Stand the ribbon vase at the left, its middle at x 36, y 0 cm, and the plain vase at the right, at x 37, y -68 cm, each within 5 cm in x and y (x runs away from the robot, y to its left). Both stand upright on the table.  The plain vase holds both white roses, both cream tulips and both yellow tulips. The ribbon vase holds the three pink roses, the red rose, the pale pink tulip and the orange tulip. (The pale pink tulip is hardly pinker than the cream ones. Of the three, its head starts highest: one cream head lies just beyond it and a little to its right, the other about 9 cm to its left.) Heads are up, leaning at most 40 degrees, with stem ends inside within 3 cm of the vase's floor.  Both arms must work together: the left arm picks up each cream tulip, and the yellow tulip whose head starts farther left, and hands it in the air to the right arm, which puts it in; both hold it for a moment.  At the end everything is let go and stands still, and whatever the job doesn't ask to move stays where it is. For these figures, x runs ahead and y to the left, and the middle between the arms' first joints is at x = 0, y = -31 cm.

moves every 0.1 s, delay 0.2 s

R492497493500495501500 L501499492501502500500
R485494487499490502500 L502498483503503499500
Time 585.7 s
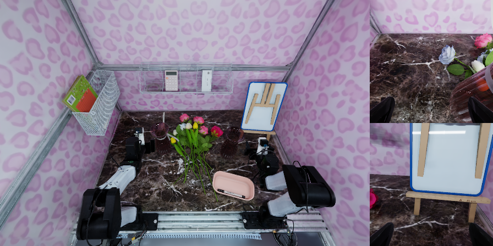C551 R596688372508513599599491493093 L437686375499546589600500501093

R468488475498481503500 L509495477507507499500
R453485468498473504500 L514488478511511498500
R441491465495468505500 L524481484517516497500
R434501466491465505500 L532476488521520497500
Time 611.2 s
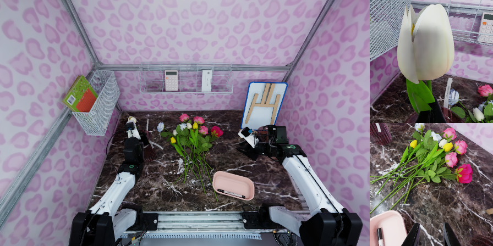C551 R563669353441566547563501578028 L433657373477512597597494524003

L499502500
hold
hold
L500500501500500500525
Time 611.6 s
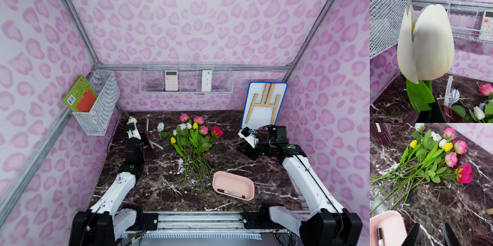C551 R563669353441566547563501578028 L433658373477513596597494524003

L500499501500500500525
L500499500500500500518
L500499500
L503498488
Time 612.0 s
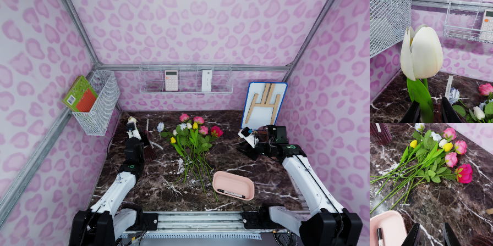C551 R563669353441566547563501578028 L433659373477513596597494524027

L506497475
L512496459498500500500
L516498450494500499500
L523507455485498497500
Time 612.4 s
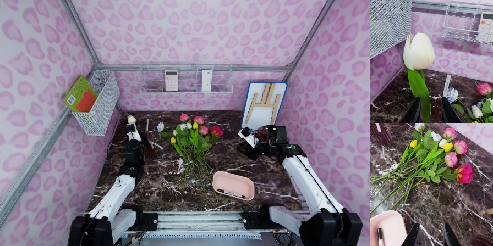C551 R563669353441566547563501578028 L436656367478510597597492523027

L527520463476496496500
L532529477467494495500
L532533483462492494500
L530539490460491493500
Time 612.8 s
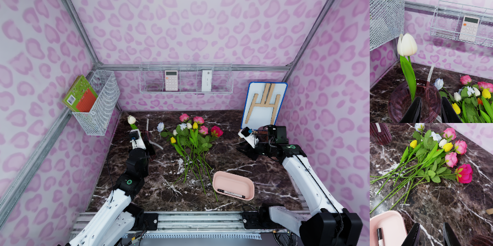C551 R563669353441566547563501578028 L449653356484522596597487519027

L528543491459491492500
L526546494459491491500
L528544495460492489500
L531545499460494488500
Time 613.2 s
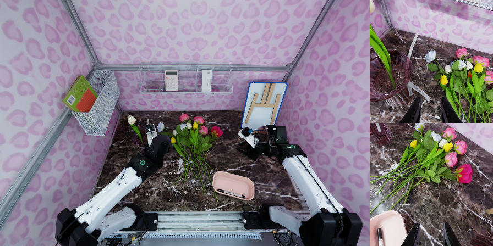C551 R563669353441566547563501578028 L463662359483557580595488528027

L533547500460495487500
L532548502460496487500
L531548504460495486500
L530548505460496486500
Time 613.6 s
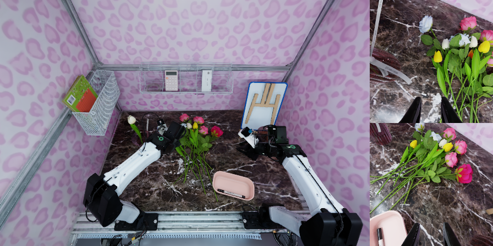C551 R563669353441566547563501578028 L475675365490583555592487537027

L530548505461496486500
L524540500466497489500
L518532494471498491500
L508517487479499495500
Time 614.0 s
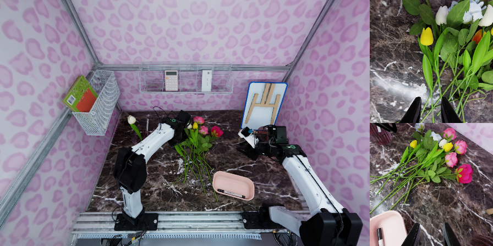C551 R563669353441566547563501578028 L486691374501597525588488545027

L500506484486499497500
L496501483490499500500
L494499486492499501500
L493499488493499502500
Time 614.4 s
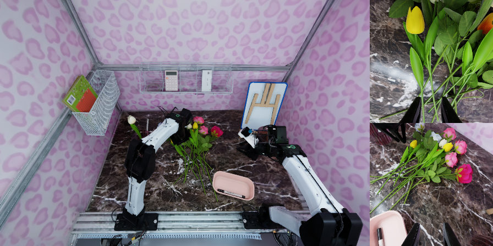C551 R563669353441566547563501578028 L490695373507599513587488547027

L494499489494500502500
L494500491495500502500
L495502492496500502500
L496501495497500501500
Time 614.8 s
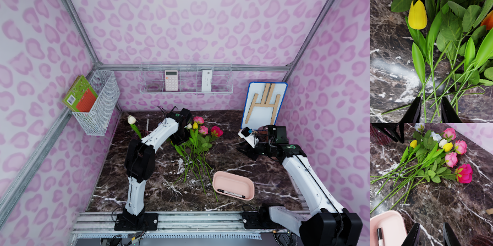C551 R563669353441566547563501578028 L489694372507599510587489548027

L498501498
hold
hold
hold
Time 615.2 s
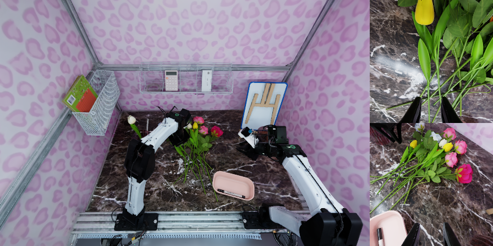C551 R563669353441566547563501578028 L488694370506600507587492549027

L501501501
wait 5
L501511501
L500523500500498500500
L500538499499498500491
L499549498497497501491
L501546501497497501495
L501541503496497502500
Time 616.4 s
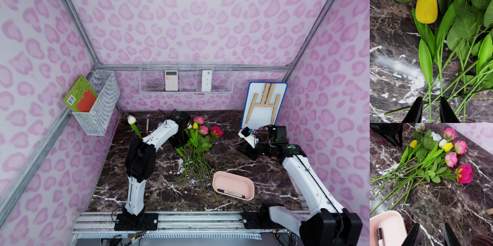C551 R563669353441566547563501578028 L488703369505600505587494549019

L501533502496498502500
L500529500496498502500
L500522500496498502500
L500517500497498502500
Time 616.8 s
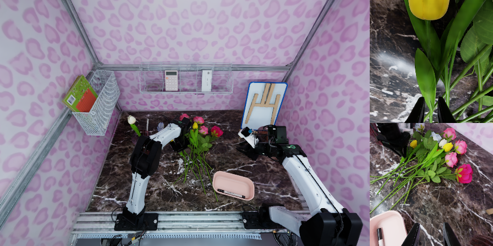C551 R563669353441566547563501578028 L488715370502600500587498550019

L500509500
L500503500
L500499501
L499499502
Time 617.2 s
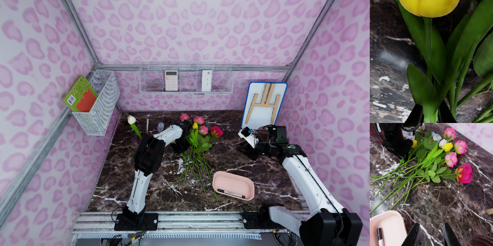C551 R563669353441566547563501578028 L488720370500600497586501550019

L499499501
L500500500
L499500500
hold
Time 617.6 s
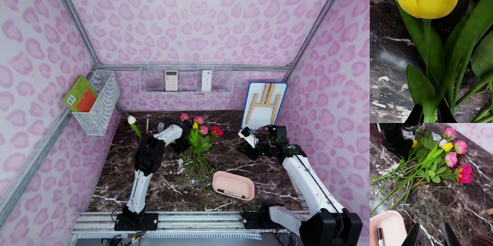C551 R563669353441566547563501578028 L488719370501600497586501551019

L499500500500499500482
L499500500500499500482
L499491500501499500494
L499483500
L500472500502500501500
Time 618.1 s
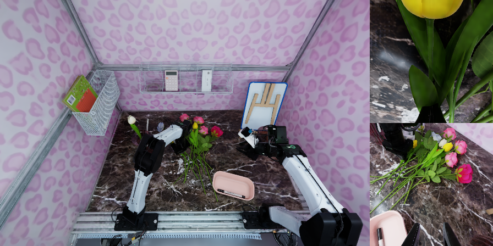C551 R563669353441566547563501578028 L488719370501600497586501551003

L499462499503500502500
L502463496503500502498
L504466492503500502499
L510474488
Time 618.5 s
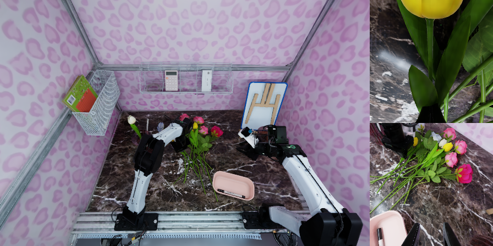C551 R563669353441566547563501578028 L489714371500600498585501552002

L516480484
L513484488
L506484493
L500484497
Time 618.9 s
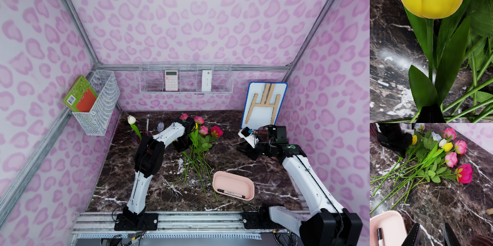C551 R563669353441566547563501578028 L493712368499600498586502551002

L498485499
L498485499
L498485500
L498486500
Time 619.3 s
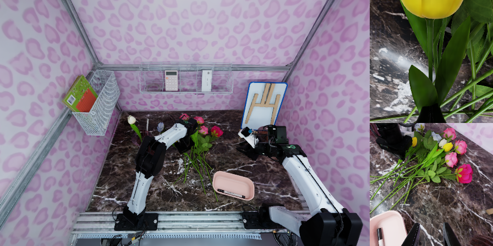C551 R563669353441566547563501578028 L494711367499600498586502552002

L499490499
L500496499
hold
L500502500
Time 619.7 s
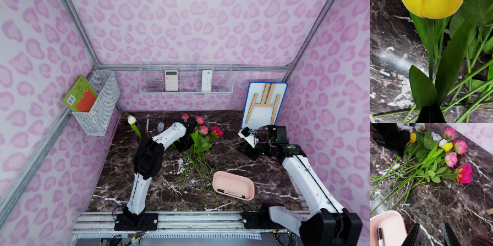C551 R563669353441566547563501578028 L493707367499600501585500552003

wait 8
R494488503503499504500 L503495501504503499498
R488477505506498508500 L505489502508506499498
R476454511511496516506 L510477504516512497498
R467434516516495522506 L514466505523517496498
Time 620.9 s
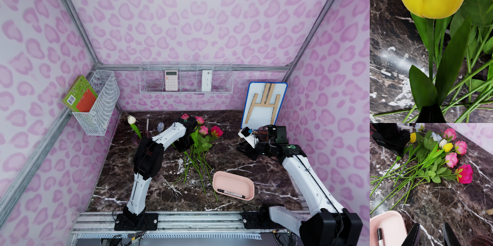C551 R562668353440564547562501578028 L493707368499600502586500552003

R460418519520494527508 L518457507528521494498
R458410519522493530505 L519454512531523493498
R459408519522493531500 L520455515533523493498
R460406519523493531500 L520457516533523494498
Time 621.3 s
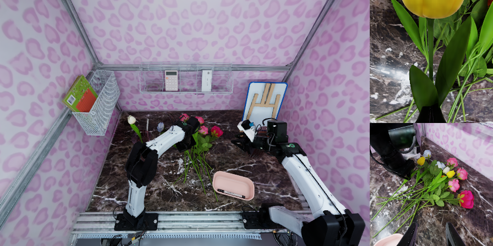C551 R550651358425542551557503582038 L497695366506597523593486535003

R468419517520494527500 L523457517534524494498
R476432515516495522500 L524454517534524493498
R488452509511498515500 L525452517535524493498
R495466505508500509500 L526449517536525492498
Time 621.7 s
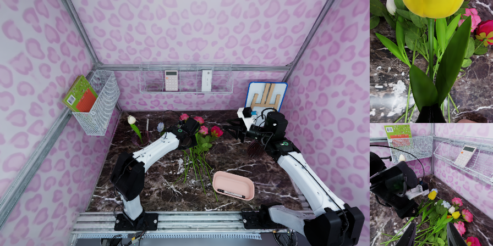C551 R539631363414513549550503587038 L502683368519586547596474508003

R499478502506501506500 L527446517537525491498
R501485502504501504500 L528445515537526490498
R501488502503501503500 L530442513537526490498
R501492502502502502500 L531440512537527489498
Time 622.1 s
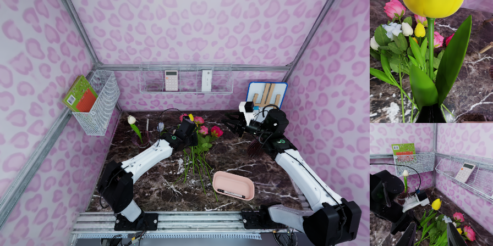C551 R537625364412504548548502588038 L506672371536568564593471479003

R501494502 L531438510537527489498
R501495502 L529437509538527488498
R501497502 L527436507538527488498
R501498502 L526434505538528487498
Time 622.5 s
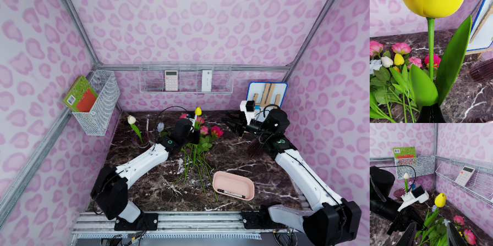C551 R537623364412502548548501588038 L514659373556546569583474451003

R501499502 L525433502538528487498
L525437500538528488498
L523448499533524490498
L521456498528521491498
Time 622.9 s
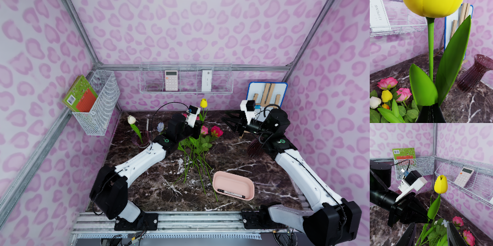C551 R537622364413501549549501587038 L519644376574520564567484427003

L515464496522515493498
L509470495517510494498
L505477496513507496498
L503482498510505497498
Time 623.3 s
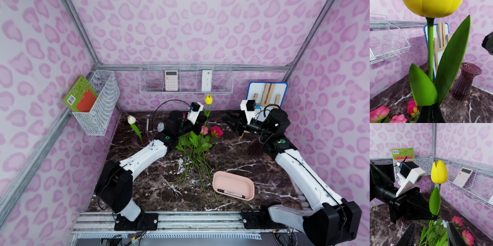C551 R537622364413501549549501587038 L523638376583507555555493417003

L503484499509504497498
L502486500509503497498
L502488501508502497498
L501492501506501498498
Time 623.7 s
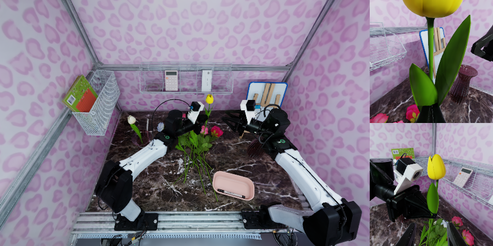C551 R537622364413501549549501587038 L524635375585503552552496415003

L501494501503501498498
L500496500
hold
hold
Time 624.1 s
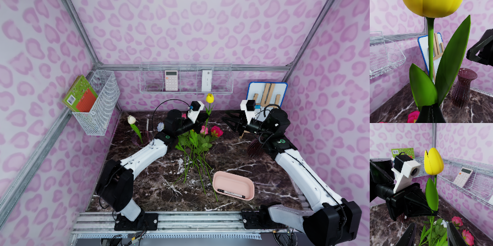C551 R537622364413501549549501587038 L524633376586499551551499414003

L500502500
L500502500
L500502500
L500502500
L500502500
L500502500
L500502500
L500502500
R490499507499499500500 L500502500
R480499514497500501500 L500502500
R470499522496500502500 L500502500
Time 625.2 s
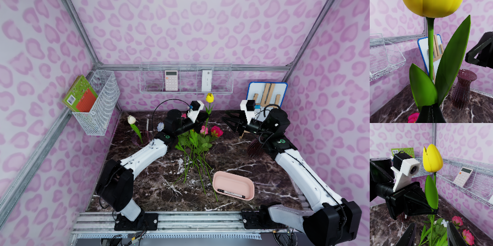C551 R537622364413502549549501587038 L524632375586498551551499414003

R467503527495502502500 L500502500
R470503527496503502500 L500502500
R474500525498504502500
R481497520500504502500
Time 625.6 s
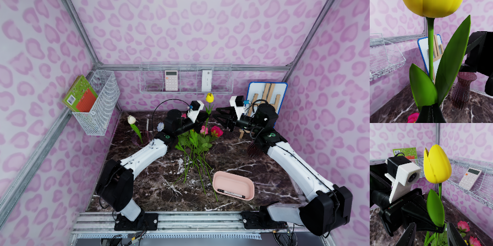C551 R525623370411504546546505589038 L524632375586498551551499414003

R485495517501504502500
R493496512502503502500
R497497508502503501500
R501497506
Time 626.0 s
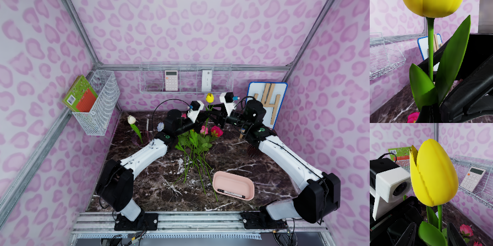C551 R519623374412504547547506588038 L524633375586499551551499414003

R501496505
R500497504501501501488
R500500504501501501488
R500501504500501501482
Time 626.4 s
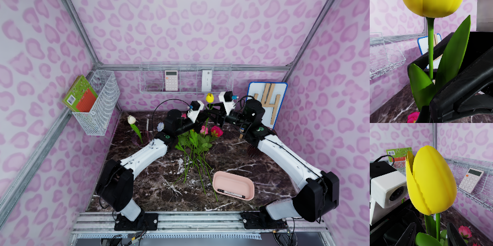C551 R519622375412503548548505587033 L524633375586499551551499414003

R500500504500501501489
R500501504500501501479
R499502503500500501484
R497501499500498501495
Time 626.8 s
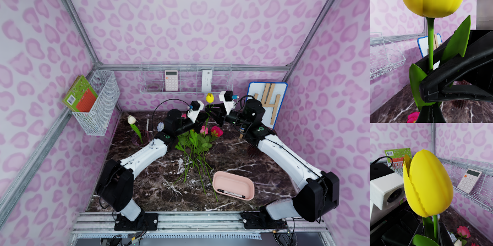C551 R520622376414503551551505586006 L524633375586499550550499414003

R497501498
R497501499
R497501498
R497501498
R497501498
R497501498
R498501498
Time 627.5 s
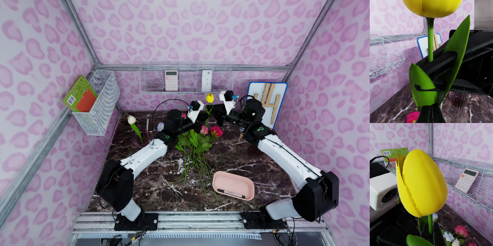C551 R520622376414503551551504586004 L524633375586499551551498414003

R498500498
R498501498
R498501498
R499501498
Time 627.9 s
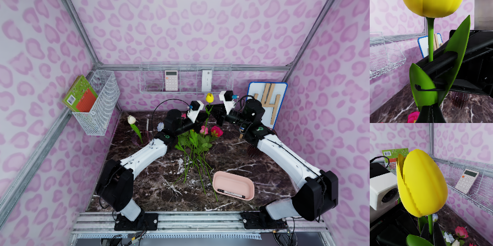C551 R519622377414502551551504586004 L524633376586499551551499414003

R499501498
R499501498
R499501498 L500499500500500500525
R499501498 L500498500500500500525
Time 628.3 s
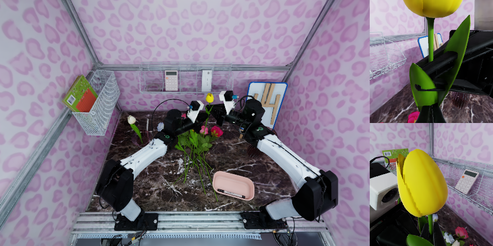C551 R519622377414502551551504586004 L524633376586499551551499414003

L500499500500500500518
R505502505502503498497
R507502508503505498497 L489499494
R507502508503505498497 L479497488
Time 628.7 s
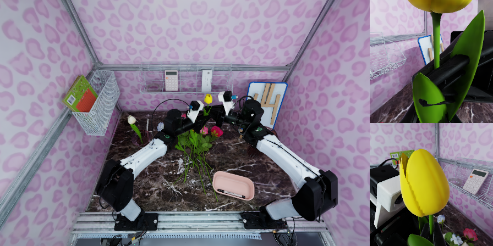C551 R517622374411502546545509589003 L524633376586499551551499414026

R516501502502505498497 L471500483498498501500
R526499496502505498498 L465498482497497501500
R547491490500510498498 L469507486490493503500
R561480483499514499498 L473522493483490505500
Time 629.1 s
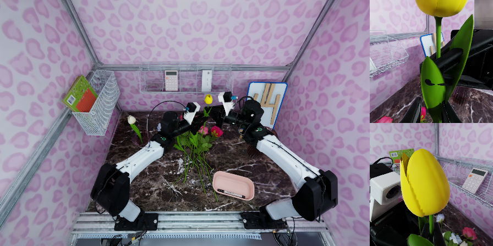C551 R520624375412503548548508587003 L517633373584500554554499416026

R571471483497520499498 L477538501475485508500
R573471487494524499498 L476550507470481510500
R571478496489528499498 L476556509467479511500
R570481503486531499498 L476553509466478510500
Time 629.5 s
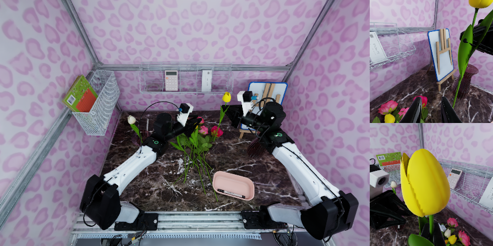C551 R541615371423502563563507577003 L510637372578512562563488423026

R569482507486533500498 L477547508467477510500
R569483506486534500498 L479544509468477509500
R568486507487535501498 L480550509466477510500
R567487507488536501498 L479556508465477511500
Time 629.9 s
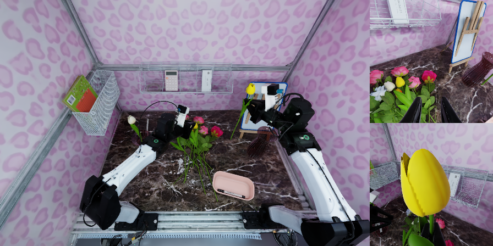C551 R562607373446509584584512553003 L504649375561537570579474444026

R567492510488537501498 L478556506464477511500
R568497512488537501498 L478554504465478510500
R569499512489538501498 L477552502465478510500
R569498510491538501498 L476551500465478510500
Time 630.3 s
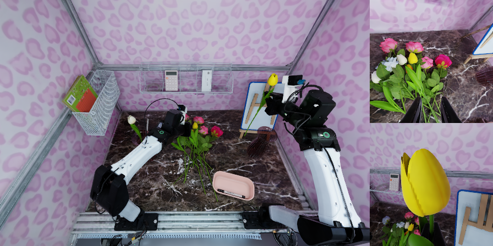C551 R581601377477516596597514521003 L500663380543563564590468472026

R569498509493539501498 L475551500464477510500
R570498507495539501498 L473551499464477510500
R569500506496539500498 L472551497464477510500
R567501505497538500498 L472551494463478510500
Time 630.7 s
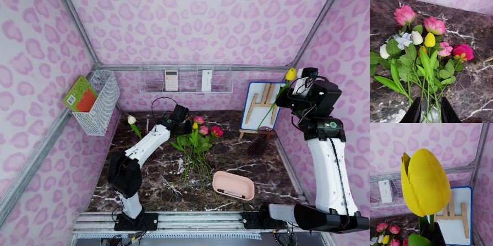C551 R600600382511523597598514485003 L497676385527583549595469500026

R556500502498532499498 L473548491463478510500
R546499499499527499498 L473546489463479510500
R530496495501518500498 L476539484467483508500
R518493493502512500498 L479532480471486507500
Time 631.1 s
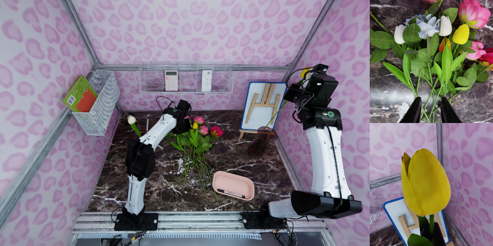C551 R616602386540527587589511456003 L492689390513595527594479528026

R511492493502507500498 L483520477478491505500
R508492494502505500498 L488511478484494504500
R506492495502504500498 L491506479488497503500
R506492495502504500498 L492505483491498503500
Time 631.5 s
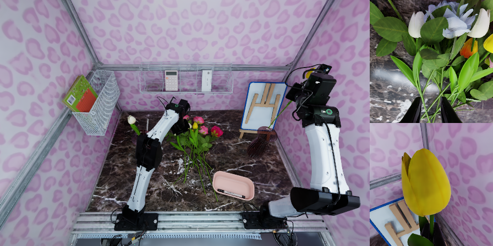C551 R619603386546527584586510450003 L489695389508599511591488540026

R505494496502503500498 L493506486492499502500
R503497498 L494506487492499502500
L494506489493499502500
L495505492495499502500
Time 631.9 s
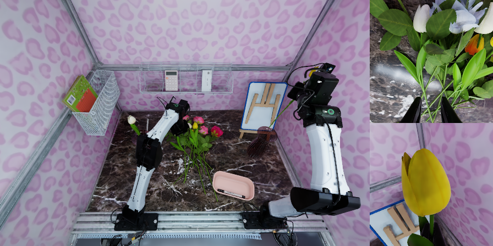C551 R620601385549525583584511447003 L488695387507599508590490542026

L497503496497499501500
L498501498
hold
hold
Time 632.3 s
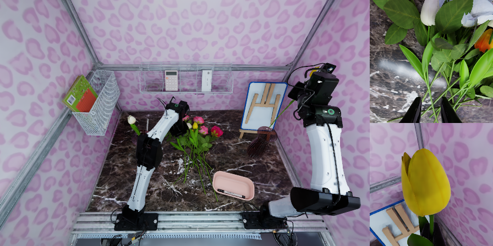C551 R621601385550525583584511447003 L487696385506600503590494543026

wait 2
R498508499498499499498 L500512500
R497514499497498497498 L500523499
R495530497497498497498 L500536498500500500495
R493539494499499497498 L501535502502500499495
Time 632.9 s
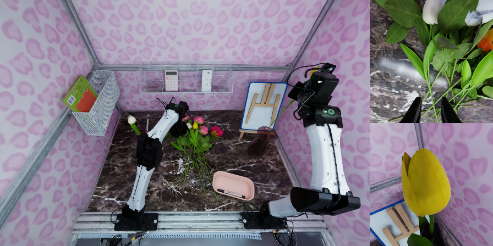C551 R621602385550527583584510446003 L486701384504600500590496543026

R491541491502499497498 L504528507503500499500
R489535492505499497498 L505523509503500499500
R487537493507499497498 L505521508501500500500
R487541494508499497498 L503527504498500502500
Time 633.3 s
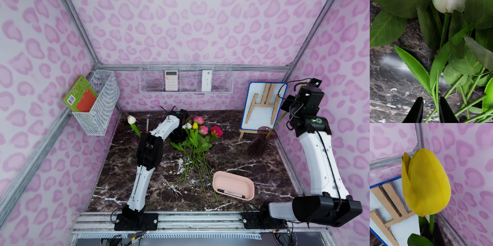C551 R619621382549533581584506446003 L486712383504600498590498543022

R487547494508499497498 L502525501497500502500
R488548494508500498498 L502518502498501501500
R489542495509500498498 L503506504
R489536495510500498498 L504499505
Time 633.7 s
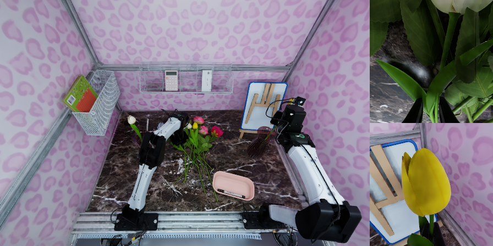C551 R615643379549534580585504447003 L486721382501600493590502544022

R491523496510501499498 L503500504
R493514497510501499498 L502500504
R494507498509500499498 L502500503
R495509497508500499498 L502500502
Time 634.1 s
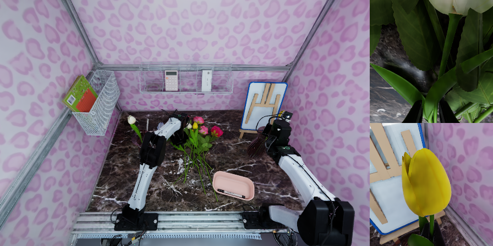C551 R613657378549532581585504447003 L486720383502600494590501544022

R496504497506500500498 L501500501501500500493
R496499498505500500498 L501500501501500500493
R497495499505500500498 L500500500500500500481
R497496499504500500498 L500500499500500501485
